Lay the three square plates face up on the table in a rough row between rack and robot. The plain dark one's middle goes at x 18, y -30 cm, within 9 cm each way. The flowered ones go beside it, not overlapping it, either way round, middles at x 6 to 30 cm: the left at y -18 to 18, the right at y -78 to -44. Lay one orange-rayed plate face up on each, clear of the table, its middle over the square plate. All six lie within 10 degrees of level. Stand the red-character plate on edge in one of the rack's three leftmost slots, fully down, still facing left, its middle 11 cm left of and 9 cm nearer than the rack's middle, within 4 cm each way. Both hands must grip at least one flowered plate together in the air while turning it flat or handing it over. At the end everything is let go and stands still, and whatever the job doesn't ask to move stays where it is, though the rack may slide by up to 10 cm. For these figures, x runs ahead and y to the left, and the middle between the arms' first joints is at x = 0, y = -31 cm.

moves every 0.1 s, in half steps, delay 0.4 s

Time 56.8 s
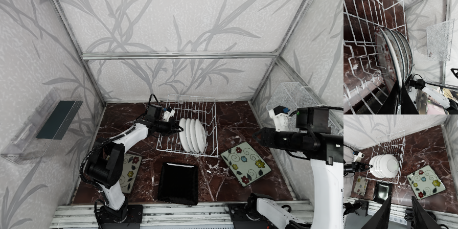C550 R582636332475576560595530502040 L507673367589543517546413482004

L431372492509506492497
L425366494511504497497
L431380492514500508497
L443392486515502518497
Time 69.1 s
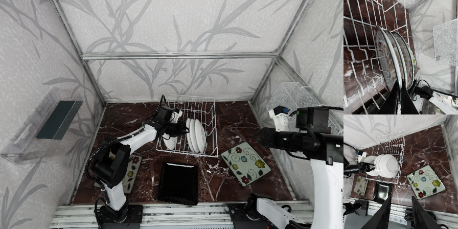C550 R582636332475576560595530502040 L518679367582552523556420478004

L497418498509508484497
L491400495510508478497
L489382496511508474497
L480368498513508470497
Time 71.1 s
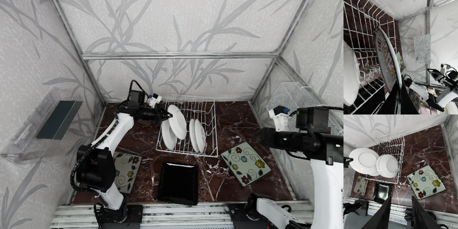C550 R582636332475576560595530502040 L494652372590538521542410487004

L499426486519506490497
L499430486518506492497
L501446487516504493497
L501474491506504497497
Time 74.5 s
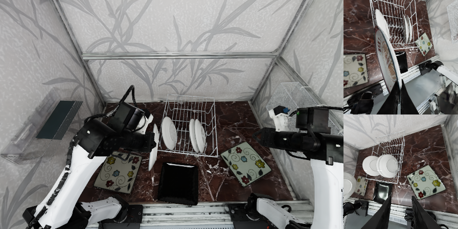C550 R582636332475576560595530502040 L476638321539586533591468476004

L404628523519494599497
L402622526522496598497
L397614526523498596497
L395600522525500593497
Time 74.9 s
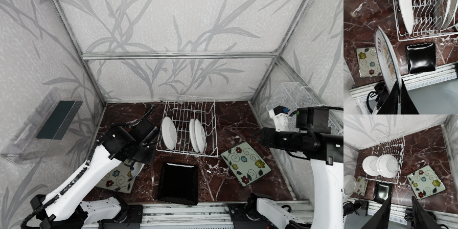C550 R582636332475576560595530502040 L467660319501595531596507474004

L396588521527504589497
L396576512526508584497
L397566507525510581497
L404556502523512573497
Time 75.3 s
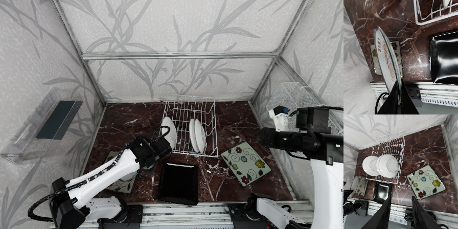C550 R582636332475576560595530502040 L458683320468589532587541473004

L412550500521514568497
L425542503519514555497
L435538504517514547497
L441528506515514541497
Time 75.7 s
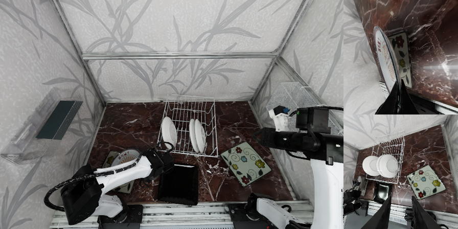C550 R582636332475576560595530502040 L449700319446577534573563472004

L449530501511510537497
L453526494508508530497
L456522488504506525497
L459514483502502520497
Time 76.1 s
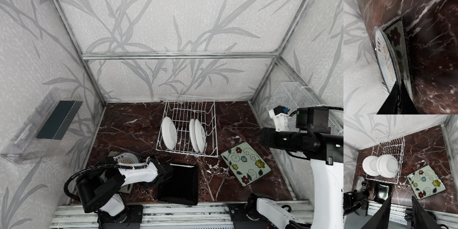C550 R582636332475576560595530502040 L445710319438568539562573472004

L463508481502502517497
L464506479498500515497
L464504479498500515497
L464504479498500515514
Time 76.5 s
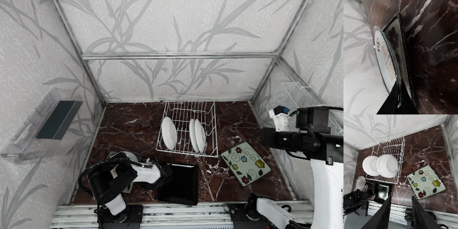C550 R582636332475576560595530502040 L443713320435562543556578472004

L465504480498500515506
L464502479497500517500
L465500477494500518500
L465496477494502518500
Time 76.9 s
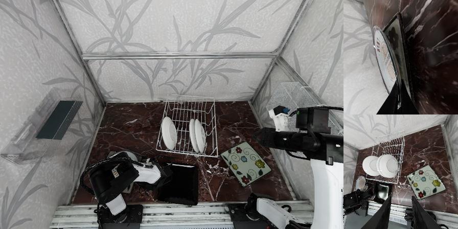C550 R582636332475576560595530502040 L443714321435562543556578473005

L470494480494502515500
L477492487495500513500
L485492494497500510507
L489490496498500508507
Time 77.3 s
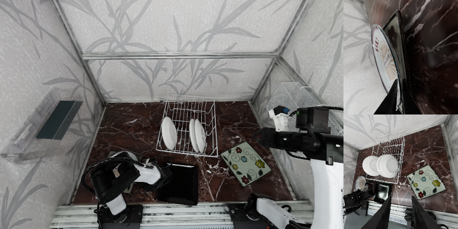C550 R582636332475576560595530502040 L441715320434560544555579474008

L494492499
L497496498
L497496501
L499496502
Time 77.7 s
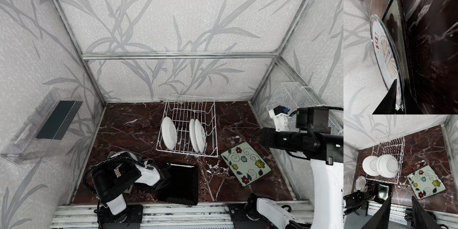C550 R582636332475576560595530502040 L439715318431558543552581473015

L499496502
L499496502
hold
hold
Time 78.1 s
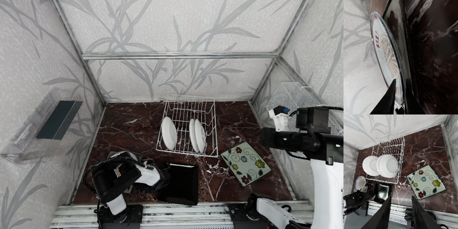C550 R582636332475576560595530502040 L438715318431558542551581472015

hold
hold
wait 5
L507496500
L513494498
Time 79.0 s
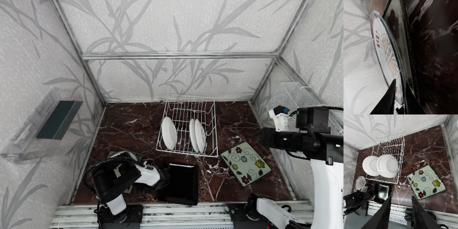C550 R582636332475576560595530502040 L438714318430558542551581472015

L527484490
L540476482
L552462477499498495500
L550450473495494493500
L559440486492488477500
L567434499490484462500
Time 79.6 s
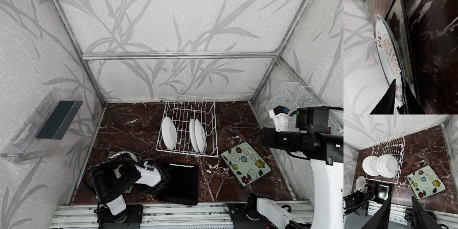C550 R582636332475576560595530502040 L442712317432557545550582472015

L588434523487482439500
L603438541483484426500
L615442557480490415515
L628444567480496406515
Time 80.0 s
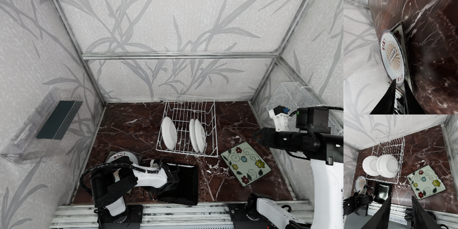C550 R582636332475576560595530502040 L453703317438564545560576474015

L641444576484502399514
L654440586488506392506
L666432593491510387500
L673424600495512384500
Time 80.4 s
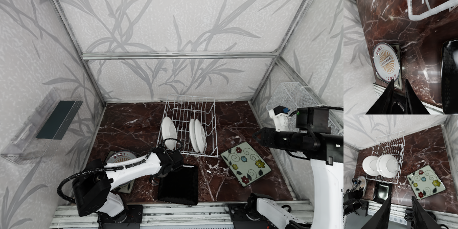C550 R582636332475576560595530502040 L464692325459583538584551480025

L677414609497516381500
L679408614498518379500
L664404608501518385500
L652394601506520393500
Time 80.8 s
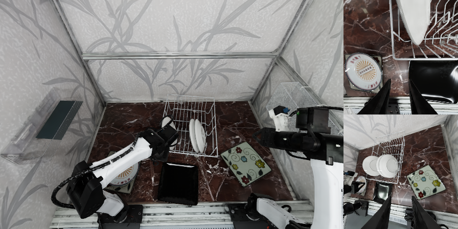C550 R582636332475576560595530502040 L481683338504595530599500485035

L624402578510520411500
L599408561513518429500
L573422542516516449500
L557432533517514462500
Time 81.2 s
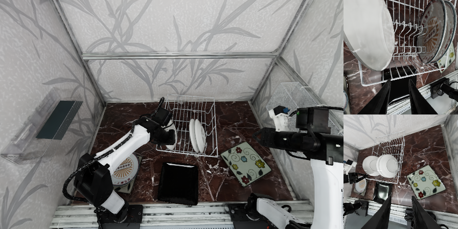C550 R582636332475576560595530502040 L496677351542588525591460488035

L548440530520512470500
L540446530519510474500
L536450530518510476500
L534452529517510478500
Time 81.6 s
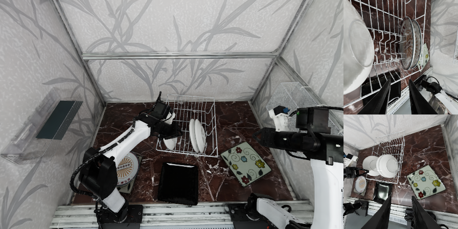C550 R582636332475576560595530502040 L505672357562576521578439488035

L531456527518508480500
L525466521516506484500
L516476516513504489500
L511484513510502494500
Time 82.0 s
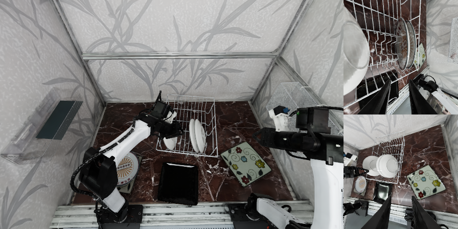C550 R582636332475576560595530502040 L507670358567572521575435486035

L505492507506502497500
L501496505
hold
hold
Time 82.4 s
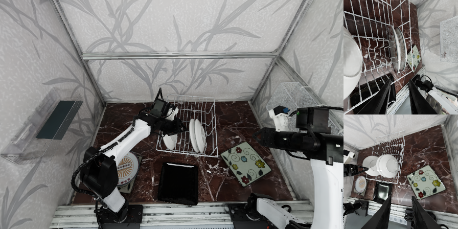C550 R582636332475576560595530502040 L510666360572566523570431481035

hold
hold
L507508504499498502500
L515516506
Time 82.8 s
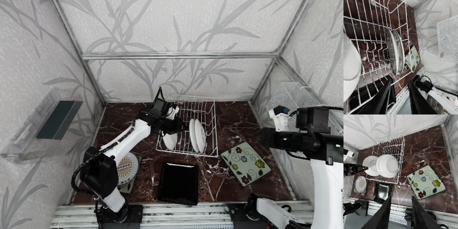C550 R582636332475576560595530502040 L511665361572565523569431479035

L530532513497494501500
L541544517497492501500
L541550517497492501500
L534554517497492501500
L518556517499492502500
L508562514498494503500
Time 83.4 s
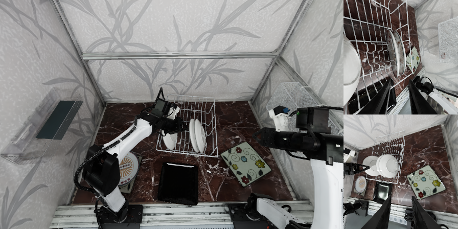C550 R582636332475576560595530502040 L513668363572565524569431480035

L507562508496496502500
L510558506497498501500
L520540502497500489487
L528524495499504478487
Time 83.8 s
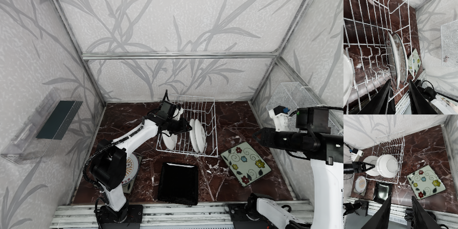C550 R582636332475576560595530502040 L517674366572564525569430480035

L531510490497508473483
L529510486497508473490
L521506487498506480494
L512508486495504488500
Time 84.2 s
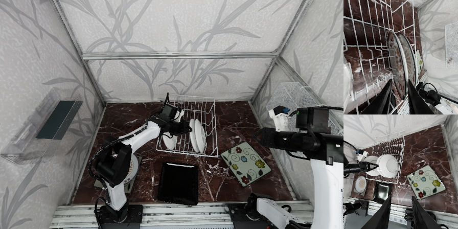C550 R582636332475576560595530502040 L519680368574562525567429480026

L508508491494502494500
L504512489495502497500
L503516488494500499487
L502514489494500499487
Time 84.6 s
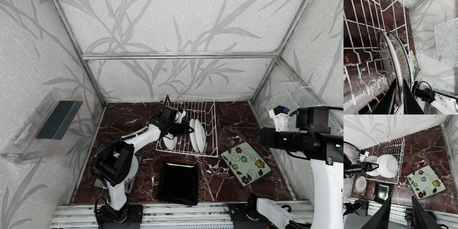C550 R582636332475576560595530502040 L523679368582552523557421477013

L500512493
L498514496
L498514496
L500486496504502498497
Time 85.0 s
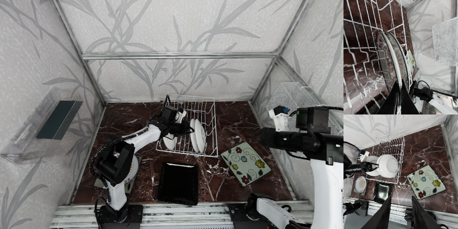C550 R582636332475576560595530502040 L524679367583551522555420477004

L502458497508504493497
L498438496509506489497
L495420497511506485497
L490400494511508481497
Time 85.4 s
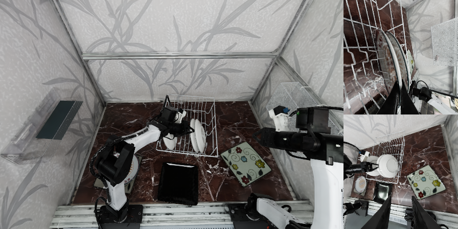C550 R582636332475576560595530502040 L524679368584550522554419478004

L484382491511510474497
L476366493511510469497
L471358497514508464497
L468354495514508460497
L466356492513510457497
L459368490511510465497
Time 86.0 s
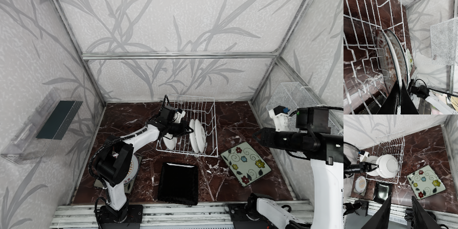C550 R582636332475576560595530502040 L522676367586548520551417480004

L449380492511510474497
L440378491512508484497
L432376493512506491497
L430366501516502496497
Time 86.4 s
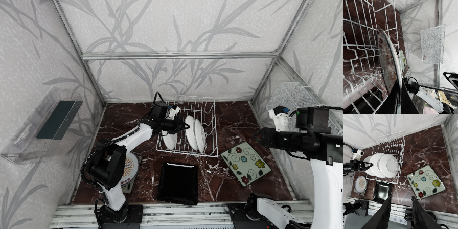C550 R582636332475576560595530502040 L516668367591538518541410484004

L430362506520498498497
L449380496518502497497
L467398486516504496497
L484412479515508495497
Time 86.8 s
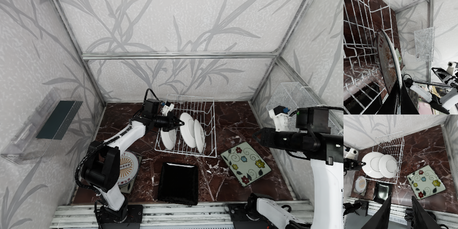C550 R582636332475576560595530502040 L508661368592536517538408486004

L494420478516510493497
L501416482519510490497
L504414486523510488497
L504414486523508488497
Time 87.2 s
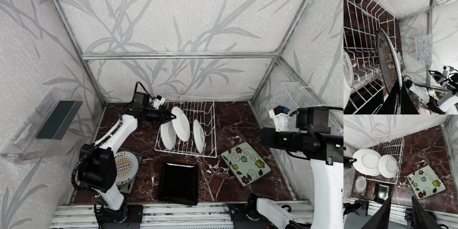C550 R582636332475576560595530502040 L499655371589540521542410489004

L504412489523508488497
L504418489523508488497
L504434489518508489497
L502466492508506493497
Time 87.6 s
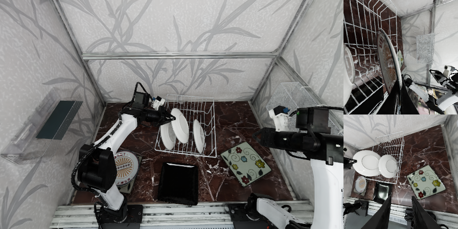C550 R582636332475576560595530502040 L499655370589541520544410491004

L500494500
L499512506
L498514508
L500514507
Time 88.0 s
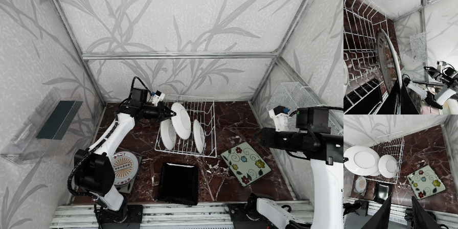C550 R582636332475576560595530502040 L499643368592534520538410480004

L500514507
L500514507
L500514507
L501512505
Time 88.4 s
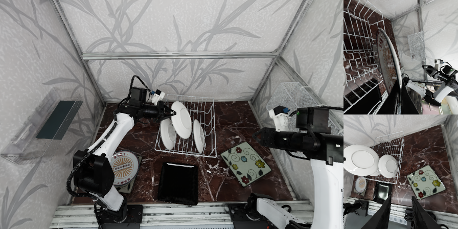C550 R582636332475576560595530502040 L499643368592534520538410480004

L500508504
L499504502
hold
hold
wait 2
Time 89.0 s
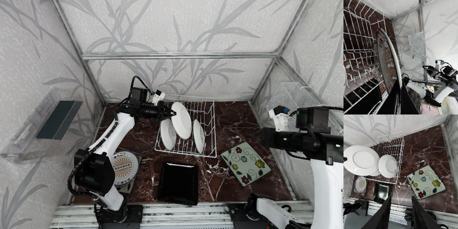C550 R582636332475576560595530502040 L499644369592534520538410480004

L499504502
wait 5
L496504484503496511497
L489504466507490525497
L483486421515490541497
L480460375525492553497
L484440339533500556497
L484436327534506554497
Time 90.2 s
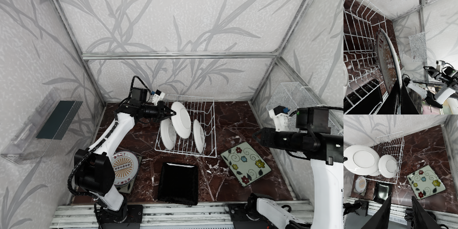C550 R582636332475576560595530502040 L499645369591536522540411480004

L485456334532510553497
L483474345530510552497
L481502353528514555497
L477520360529516558497
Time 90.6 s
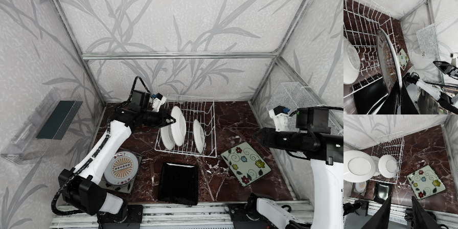C550 R582636332475576560595530502040 L499638348579554529561428468004

L472542376533518563497
L470558392536520565497
L468574415543518566497
L469592434547518566497
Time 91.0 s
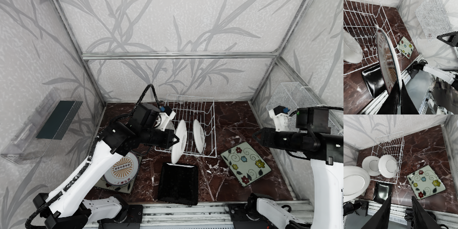C550 R582636332475576560595530502040 L502635323571566526568446451004

L473604450553516565497
L479606465558516563497
L487606479566516559497
L491604488570518554497
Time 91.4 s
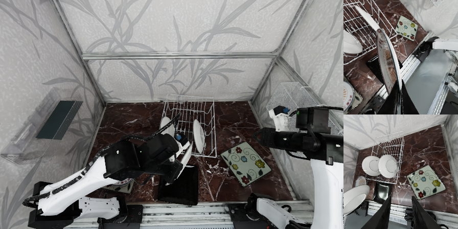C550 R582636332475576560595530502040 L504646297554581521563478426004

L491598504576518548497
L495592516579520543497
L495582532582518538497
L493574544583518536497
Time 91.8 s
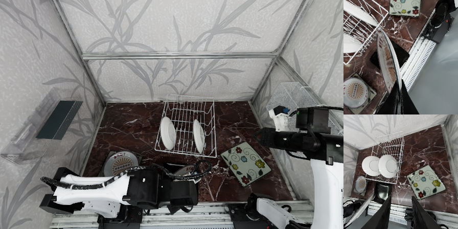C550 R582636332475576560595530502040 L504665283534589530547512413004

L490562557583518536497
L487552562581518535497
L486540568580518534497
L482534568578518533497
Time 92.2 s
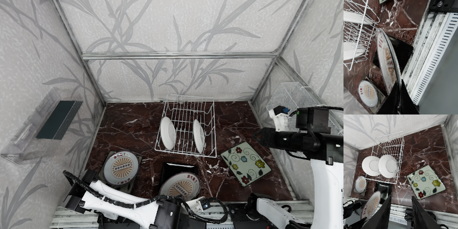C550 R582636332475576560595530502040 L506684279522585548529541414004

L481530565571516529497
L479530560566516526497
L479528553555514520497
L479528545548512516497
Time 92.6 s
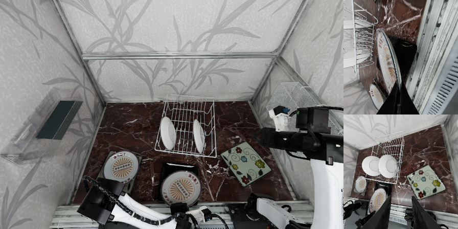C550 R582636332475576560595530502040 L508697282516577562517560421004

L479522541545510514497
L477524535538506515497
L471522530532504516497
L467520525525502517497
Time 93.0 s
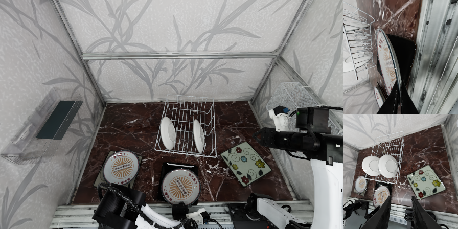C550 R582636332475576560595530502040 L507709285513569571508571430004

L466512519519502515497
L463508516516500516497
L463506516513500517497
L463506516513498517497
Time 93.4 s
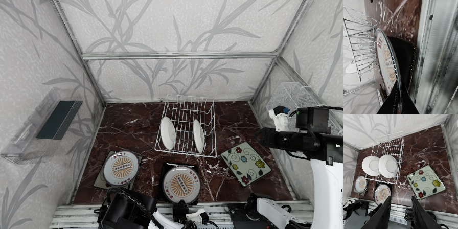C550 R582636332475576560595530502040 L508713288515561578505578438004

L463506516513498517514
L463504516513498517506
L466502515512500516500
L466502511509500517500
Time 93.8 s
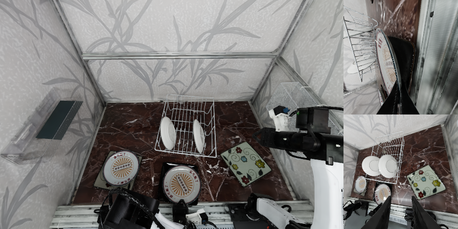C550 R582636332475576560595530502040 L508714288515559579504580440004

L472498509507500516500
L478496506505500515500
L484496504503500511500
L489496503502502508506
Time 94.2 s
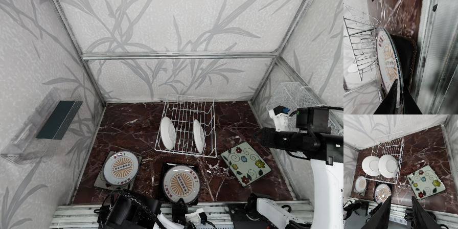C550 R582636332475576560595530502040 L506715289515557581505581442009

L496496502502502504506
hold
hold
hold
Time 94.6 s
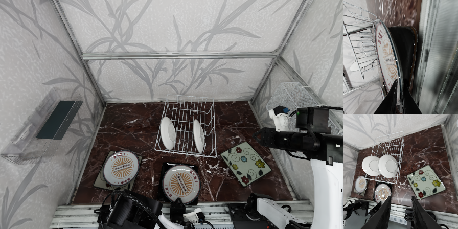C550 R582636332475576560595530502040 L503715290511556582500583444011

hold
hold
hold
hold
hold
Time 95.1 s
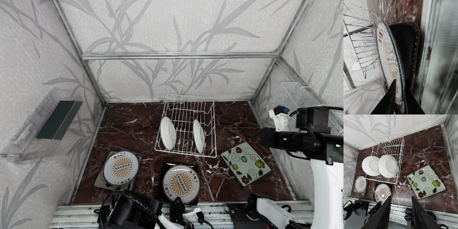C550 R582636332475576560595530502040 L503715290511555583499583444014

hold
hold
hold
hold
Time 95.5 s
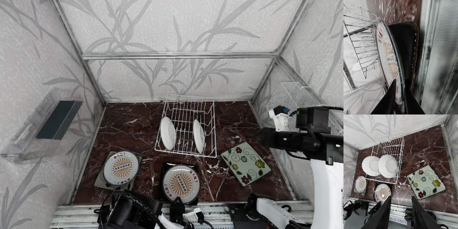C550 R582636332475576560595530502040 L503715290511555583499583445014

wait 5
L502496492
L502494485
L499484469
L498474455
L498456451495494497500
L496440459493490496500
L497418501485478489500
L499402534479468481500
L508400574465456468500
